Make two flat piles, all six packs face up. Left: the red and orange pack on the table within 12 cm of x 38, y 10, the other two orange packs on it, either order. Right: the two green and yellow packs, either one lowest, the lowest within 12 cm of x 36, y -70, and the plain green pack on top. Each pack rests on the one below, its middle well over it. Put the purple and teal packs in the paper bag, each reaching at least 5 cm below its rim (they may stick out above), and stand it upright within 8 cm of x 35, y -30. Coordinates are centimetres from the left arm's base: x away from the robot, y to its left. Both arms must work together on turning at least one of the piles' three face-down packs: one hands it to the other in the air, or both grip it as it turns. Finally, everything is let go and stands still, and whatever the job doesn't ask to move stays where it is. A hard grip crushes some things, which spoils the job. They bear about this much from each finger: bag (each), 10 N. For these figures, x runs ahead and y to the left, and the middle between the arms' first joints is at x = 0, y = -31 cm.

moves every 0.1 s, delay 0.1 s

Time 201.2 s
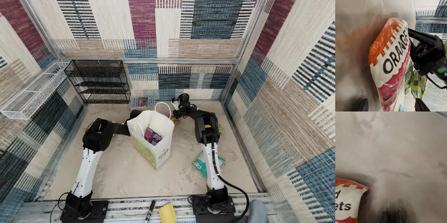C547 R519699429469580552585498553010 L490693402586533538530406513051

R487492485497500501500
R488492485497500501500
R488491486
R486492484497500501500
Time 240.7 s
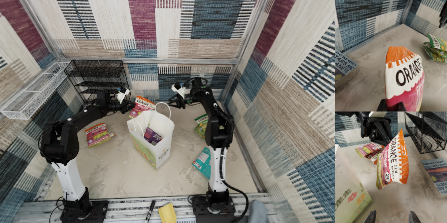C547 R504639400406532507511511599035 L452649403581533548558469424011

R500507498495498504500 L438492497476462479500
R500508499496499503500 L436495494476461479500
R501508500496499502500 L434498491475461479500
R500508500497500501500 L434501486475461479500
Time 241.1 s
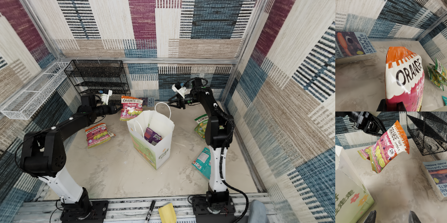C547 R504639399405530505509513599035 L433647398567534567570441460011

R500506501 L433503482474462479500
L434508475473463480500
R500498501 L435512471472464480500
R500498501 L437517465471466481500
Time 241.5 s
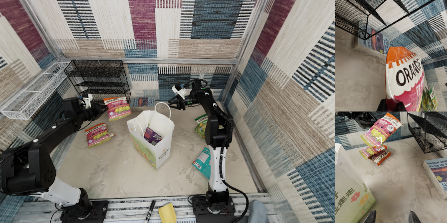C547 R504642399404529504509515598035 L413643391547538579563422500011

L439520460471467481500
L445522460473471483500
L452523462474474484500
L465522471479480487500
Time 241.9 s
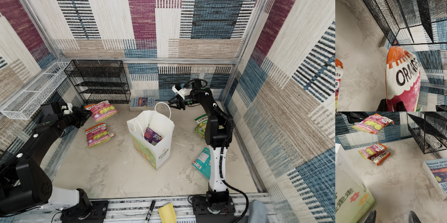C547 R504641399404529504509515599035 L394643379530549582543416535011

L476519480483485490500
L486511490490491495500
L491505497494495498500
L492501501497496501500
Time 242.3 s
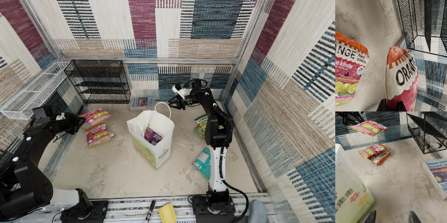C547 R504641399404529504509515599035 L388648371526559577528419552011

L492499502499497502500
L492500503499497502500
L492500503499497502500
L493501503499497501500
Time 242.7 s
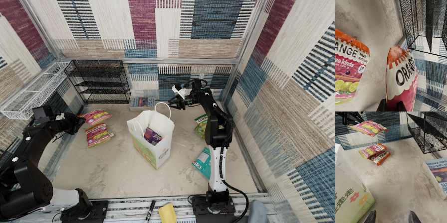C547 R504641399404529504509515598035 L388648371525559577527420553010

L494502502
L497504501
L498504501
L500504502
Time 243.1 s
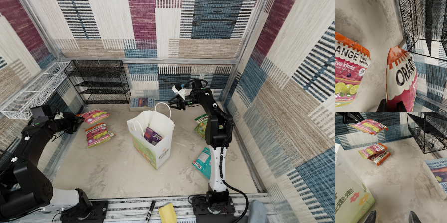C547 R504641399404529504509515598035 L386647371522560577527420554010

L500503502
L500503501
L500502501
hold
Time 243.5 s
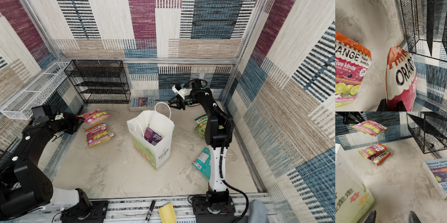C547 R504641399404529504509515598035 L386648371522560577527421555010

hold
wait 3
R503501497501501498540 L500503500
R506502495501502496540 L500507499
R516505489503506491531 L499518497500498500500
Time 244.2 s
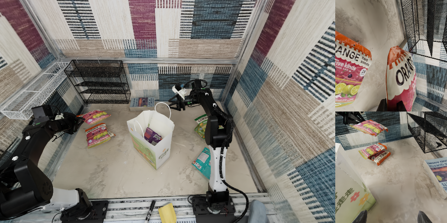C547 R504643399404529504509516598064 L386648372522560577526421555010

R524505485506509486512 L498530495500496499500
R534507480509513480506 L497544491499493498500
R539508480512515477500 L495546490499491498500
R541513479513516474500 L493540492502491500500
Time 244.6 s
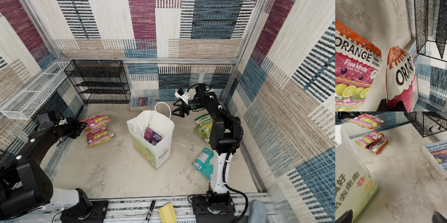C547 R511646391410541512520516597086 L387659369522562575523422558010

R542518480513517472500 L491534494504492501500
R542522478512519469500 L491526496505494502500
R543524476512520466500 L491522496504495502500
R542525471512523464500 L492519496503497502500
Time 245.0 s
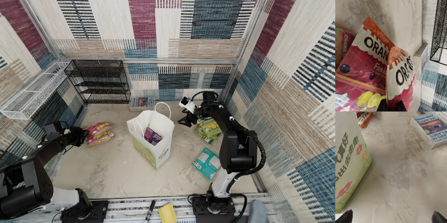C547 R523652379426561529537501593086 L385671366517562576518422560010

R542524469513525462500 L494519494502498501500
R540524466513526462500 L496517494
R539522466513527461500 L499514494
R539521467513528462500 L501511495
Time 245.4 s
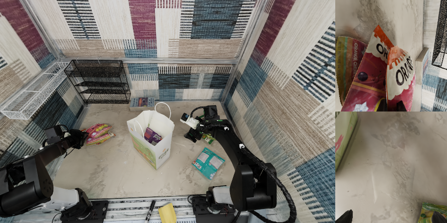C547 R534661362459578547550477583086 L383675366514560578517420558010

R539520466513530462500 L502511495
R537517467513530464500 L503510495
R536513467514531465500 L503510494
R533509469513530468500 L503510494
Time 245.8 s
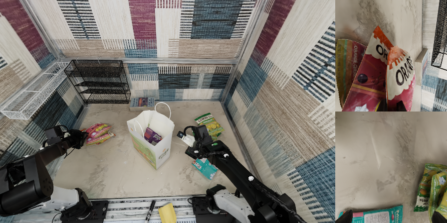C547 R539670346496581559551451571086 L382675366514560579517420557010

R531508467513529470500 L503510494
R527505468513528472500 L503509494
R524504468513527473500 L503508494
R522502468514525474500 L503508495
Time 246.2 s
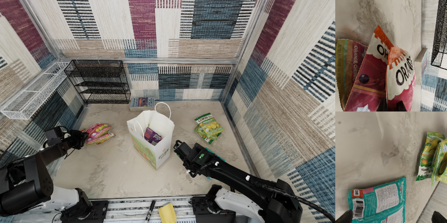C547 R542676333527574561547434559086 L382675366514559580517419556010

R518497469516523476500 L503507495
R513490474518519480500 L502505496
R509486478518516484500 L502505497
R508485485516512487500 L501504497
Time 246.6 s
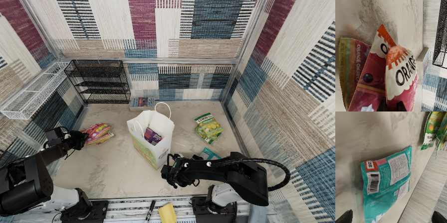C547 R545681322555561556539421548086 L383676365515559579518420557010

R506486490512509490500 L501503498
R505487495508505493500 L501503498
R504488498505502494500 L501502499
R503489500503500493500
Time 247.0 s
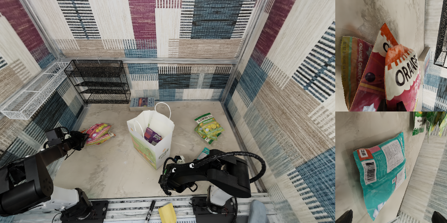C547 R546681318564553556539415535086 L383677364515560579517420558010

R502490501502499492500
R502490502501498492500
R501490502501497492500
R501491502501497493500
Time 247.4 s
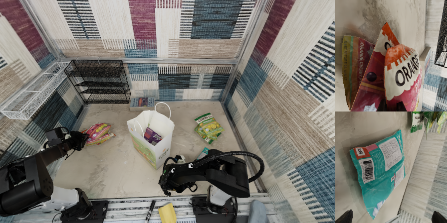C547 R546680318565552556539414533086 L383677364515560578517420558010

R501492502501498494500
R501494503501498496500
R500496503501498498500
R500498503
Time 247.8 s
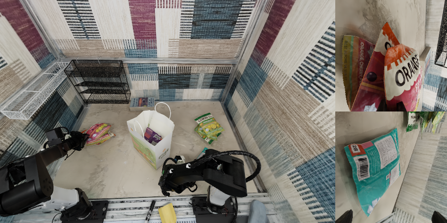C547 R547678318567548556535412534086 L383677364515560578517420558010

R500499502
hold
hold
hold
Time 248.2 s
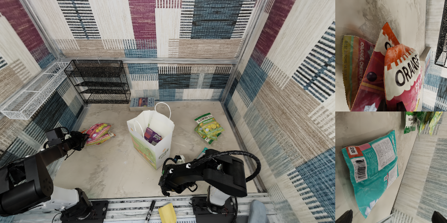C547 R547678318567547558534412533086 L383677364515560578517420558010

hold
R501504501 L500497501
R501507502 L500495502
R502517505501499501500 L501488503501500500500
R502526507502498501500 L501481505502500499500
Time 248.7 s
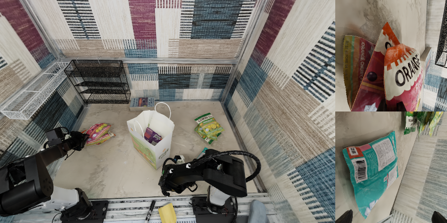C547 R546678318566547558533412534086 L383677364515561578517421559010

R504531508502498501500 L500474505506500498500
R502532510503498502500 L500468505511500497500
R502526511503499503500 L496467501512500497500
R502520511502499503500 L494468497513502498500
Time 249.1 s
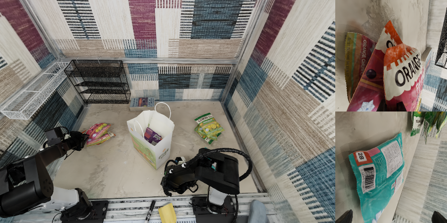C547 R549685320566545559531411533086 L383677363516561577514421560010

R504514512501499503500 L493472497512502500500
R507510512 L495475498511503501500
R509507513 L500477502510505502500
R509505515502498503500 L501476504510505502500
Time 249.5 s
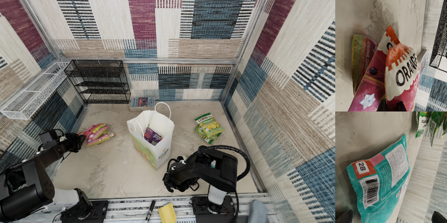C547 R552689323567546559532411533086 L380675360515559579509419558010

R507504515502498503500 L502476505510505503500
R506503514502497502500 L502476506510504503500
R502503512502497502500 L502476506510504503500
R501502510502497501500 L501476507510503503500
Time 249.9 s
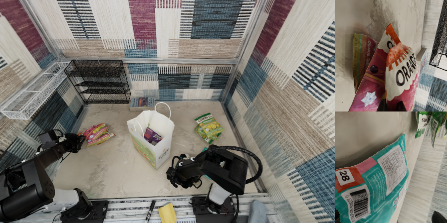C547 R555689326566547559533412533086 L381675360517558580510419558010

R499502508502498501500 L500478507509503503500
R498502506502498501500 L499484506507502503500
R498502504503499502500 L498490505504501502500
R498501504503499502500 L498494504
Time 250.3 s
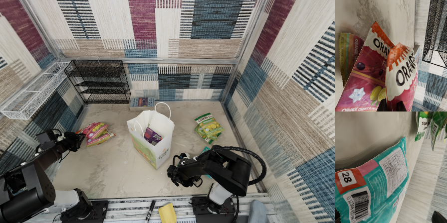C547 R556689328566547559532412535086 L381671361518554583512416552010

R499501503503500502500 L498495503
R499501503503500502500 L498496502
R499501503503500502500 L498497502
R499501502 L498497502
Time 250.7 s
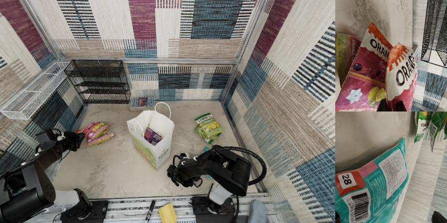C547 R555689328565546560532411534086 L381670361518553583513415551010

L498497502
L499498501
hold
hold
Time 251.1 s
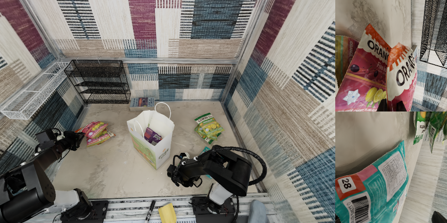C547 R555690329564546561533411532086 L381669362518552583513415550010

hold
R502500501499500500485 L499503500
R504499503499500500485 L499505500
R504499503499500500476 L498510500
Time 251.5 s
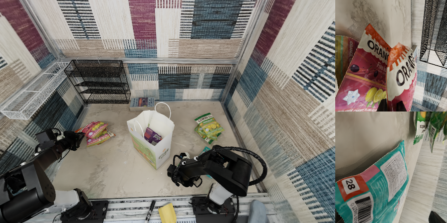C547 R556690329564546561534411532075 L381669362518552584513415550010

R503499503500499499484 L498515499
R501499502500499499476 L499521499
R500499502500499499484 L500527497497500498500
R500499502500499499476 L501529495496500497500
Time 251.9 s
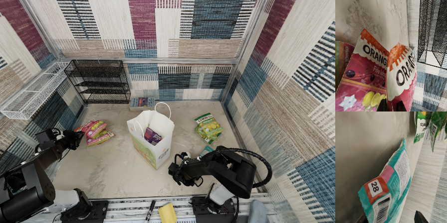C547 R557690329564547560534412532044 L380669363516550585515414548010

R499499502500499499484 L502526495497500498500
R500499501500499499477 L502521496498500498500
R500499501500499499485 L503519496498500498500
R500499501500499499493 L503517496497500498500
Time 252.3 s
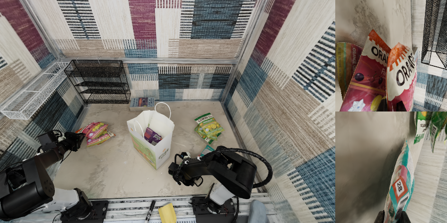C547 R557690330564547560534412533014 L380672363516550585515414548010

L503517495496500497500
L504517495496500497500
L504517495496500497500
L504517495496500497500
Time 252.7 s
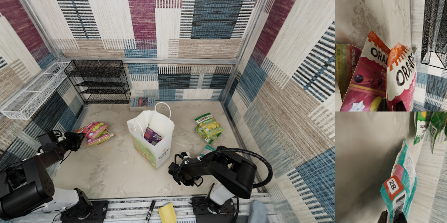C547 R556690330564547561533412533011 L379673363516550585516413548010

L503515495496500497500
L502509496497500498500
L501504498
L501503498
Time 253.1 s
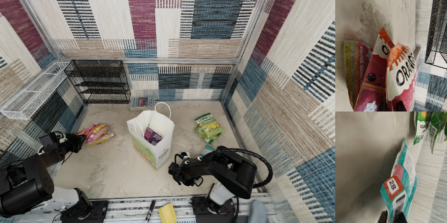C547 R556690330564547561533412533011 L380676362517552584514414550010

L501503498
L501503498
L501503498
L501503498
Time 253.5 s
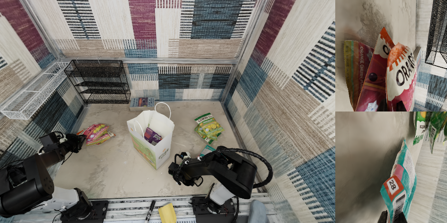C547 R556690330564547561533412533011 L380676362517552584514414550010

L501502499
L501502499
L501502499
L501502499
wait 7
R500500500500500500505 L500500499500500500510
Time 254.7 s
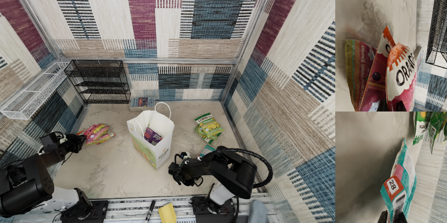C547 R556690330564547561533412533011 L380676362517552584514415550010

R501500500500500500505 L500499499500500500510
R500500500500501500496 L500498500500500500515
R500501499500501500494 L499495501501500501510
L499495502501500501505
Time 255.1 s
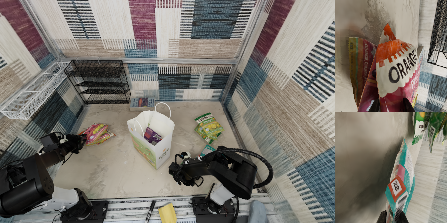C547 R557689330564546561533411533012 L381677361518553583513415552027

L498494502
L498493503
L498493503503500502500
L498492503503500502500
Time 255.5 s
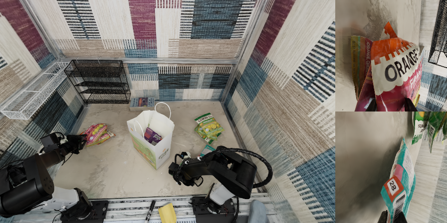C547 R557689330564546561533411532011 L381678361518554582512416552029

L497492503503500502500
L498493503503500502500
L498493503503500502500
L498493503
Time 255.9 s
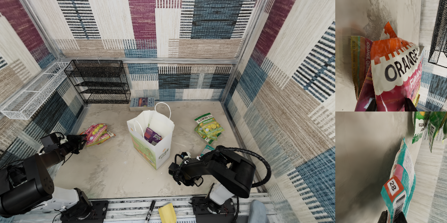C547 R557690330565546561533411532011 L381678361518554582512416552029

L498494503
L498496502
L499498502
L499498501
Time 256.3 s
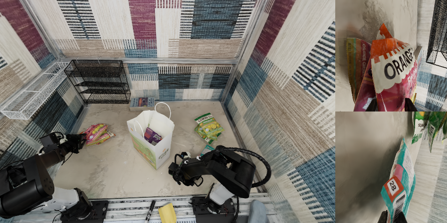C547 R557689330565546561533411532011 L381676361517552583513415551029

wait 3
R500496500
R500493500
R500481500
R500471500
